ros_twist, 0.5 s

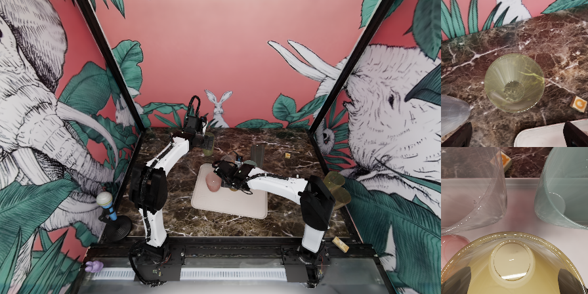R 295 -19 105, 49 -6 -87, -16 -99 -2, 81. L 493 147 175, 63 -21 -75, -30 -95 1, 89. Camera -127 64 882, 63 -1 -77, 0 -100 1

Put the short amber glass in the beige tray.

right_twist: {linear: {x: 0.002, y: 0.003, z: -0.020}, angular: {x: 0.01, y: 0.00, z: 0.00}}
right_gripper: {position: 0.075}
left_twist: {linear: {x: 0.000, y: 0.000, z: 0.000}, angular: {x: 0.00, y: 0.00, z: 0.00}}
left_gripper: {position: 0.091}
